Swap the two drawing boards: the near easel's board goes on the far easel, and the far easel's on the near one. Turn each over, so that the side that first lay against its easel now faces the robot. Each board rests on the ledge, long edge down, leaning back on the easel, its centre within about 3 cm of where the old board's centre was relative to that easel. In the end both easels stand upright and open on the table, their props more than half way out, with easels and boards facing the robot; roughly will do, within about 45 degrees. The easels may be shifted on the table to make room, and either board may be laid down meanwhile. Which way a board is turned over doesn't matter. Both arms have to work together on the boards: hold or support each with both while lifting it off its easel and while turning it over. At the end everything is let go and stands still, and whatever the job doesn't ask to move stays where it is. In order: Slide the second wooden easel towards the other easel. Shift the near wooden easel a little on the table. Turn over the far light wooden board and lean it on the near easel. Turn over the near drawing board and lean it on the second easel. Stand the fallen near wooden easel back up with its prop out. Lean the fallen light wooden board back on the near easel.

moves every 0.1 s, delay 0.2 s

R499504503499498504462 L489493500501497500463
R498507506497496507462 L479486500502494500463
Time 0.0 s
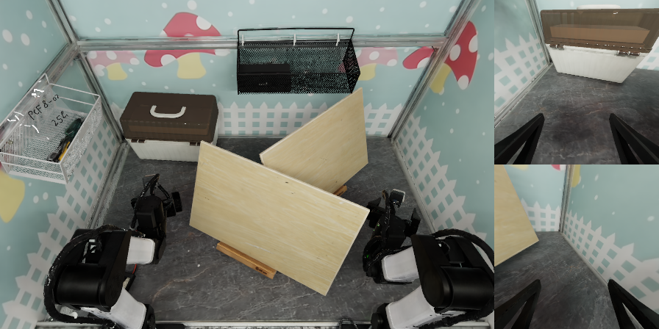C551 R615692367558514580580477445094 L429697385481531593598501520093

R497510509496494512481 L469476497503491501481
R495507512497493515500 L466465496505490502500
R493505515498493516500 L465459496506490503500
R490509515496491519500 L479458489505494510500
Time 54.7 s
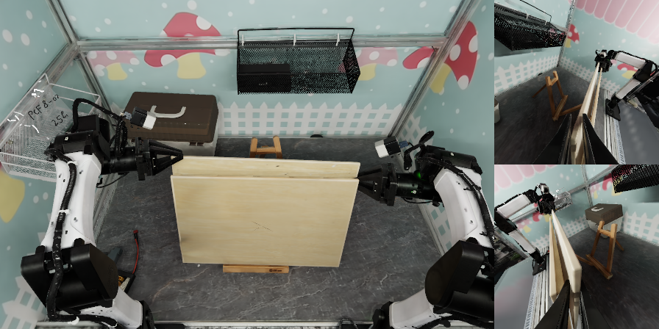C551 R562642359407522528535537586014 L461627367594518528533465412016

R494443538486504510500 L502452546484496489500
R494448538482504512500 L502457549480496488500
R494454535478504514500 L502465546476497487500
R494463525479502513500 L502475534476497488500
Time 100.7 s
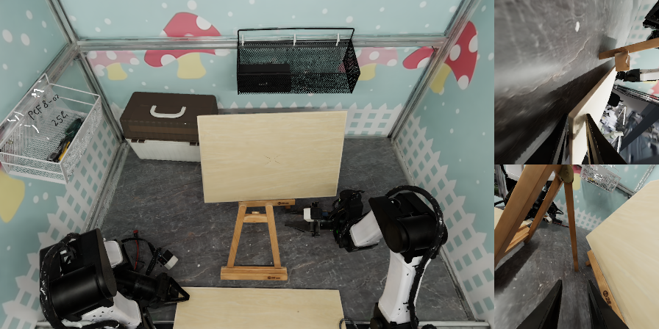C551 R532700359401512512508471596035 L457717307581558490558419506026

R525522471463505496500
R523522468463506496500
R522521466463506497500
R521520465463506497500
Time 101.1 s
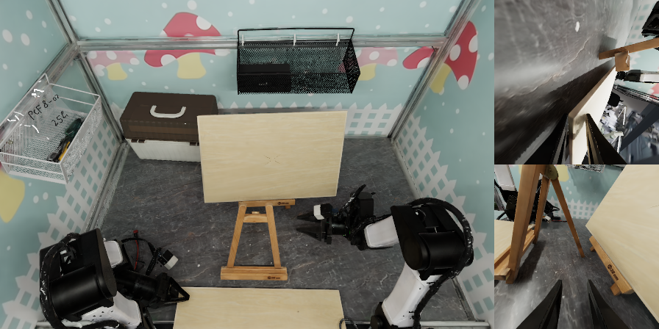C551 R541703355404521516517500599035 L457717307581558490558419506026

R521519466463507497500
R521518465463507497500
R520515466464508497500
R519511466465507497500
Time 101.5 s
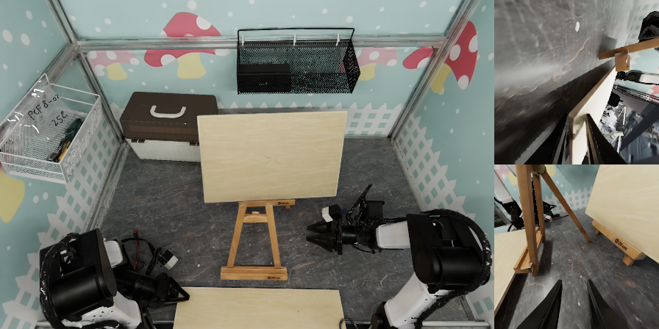C551 R547706348406528518525524594035 L457717307581558490558419506026

R518508466466507498500
R518507465466507498500
R517506463466507498496
R517504461465507499500
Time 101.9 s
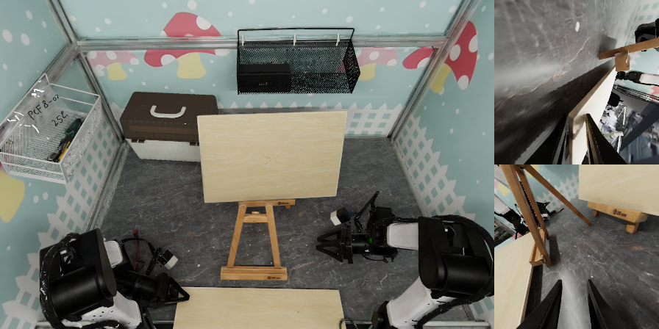C551 R554709342409536518535546582035 L457717307581558490558419506026

R516502461466506499500
R515501460465506500500
R514500458465505500500
R513499457464505501500
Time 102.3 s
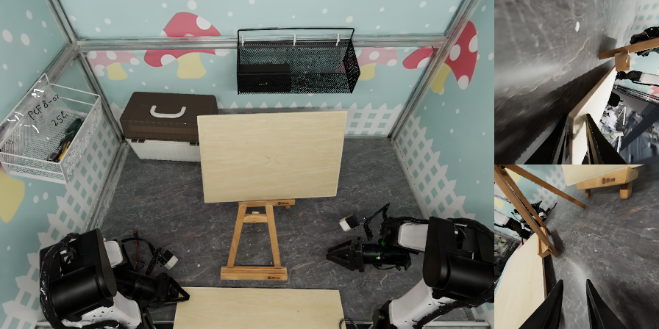C551 R561711334412544517544564563032 L457717307581558490558419506026

R511498455464505502500
R509498454463505503500
R507498452463505504500
R503497451463504505500
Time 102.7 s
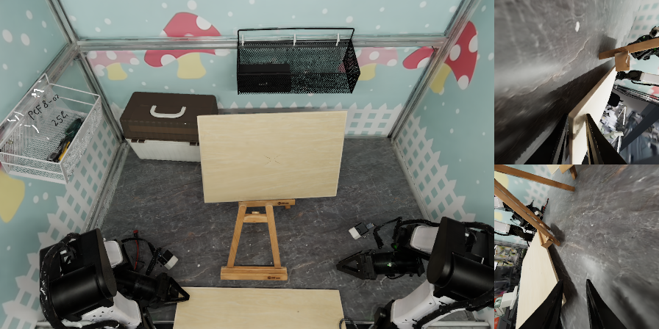C551 R568712325415551513551576541032 L457717307581558490558419506025

R497495457469502507500
R493494459471502508500
R491494463472502508500
R491493465473503508500
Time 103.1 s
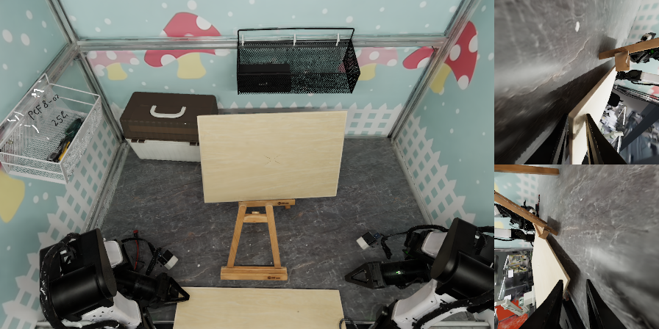C551 R571713317416554506554581523032 L457717307581558490558419506025

R490492468475502509500
R490491471477502509500
R489490475481502509500
R488489476482502509500
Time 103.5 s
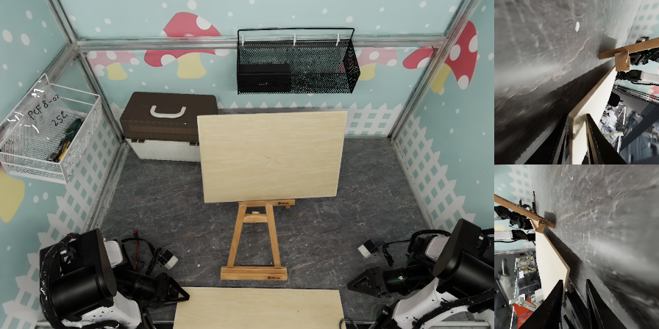C551 R572715312417555502555583511032 L457717307581558490558419506025

R487488476482502510500
R487488476481502510500
R487487477481502510500
R487487480483502510500
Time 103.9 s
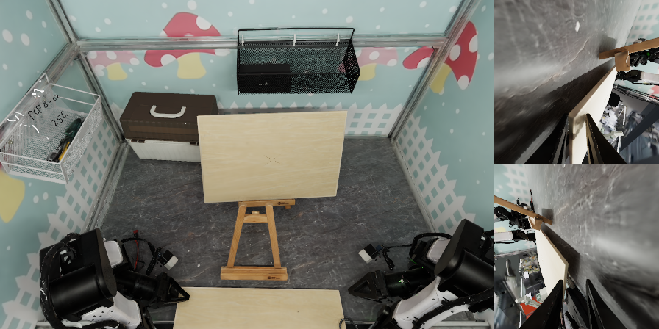C551 R572715309417556500555583505032 L457717307581558490558419506025

R487486482485502510500
R487486483486502510500
R487485484486501510500
R487485485487501510500
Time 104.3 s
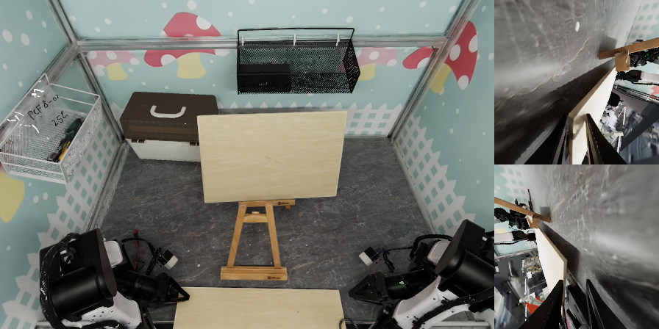C551 R573716308417556499556583502032 L457717307581558490558419506025

R487485485487501510500
R488486487489501510500
R490488490491501508500
R494491494494501505500
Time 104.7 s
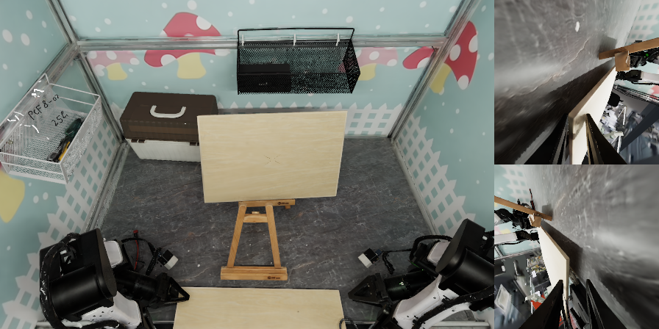C551 R570714305414551495551586495032 L457717307581558490558419506025

R497494497497501503500
R498496499
hold
hold
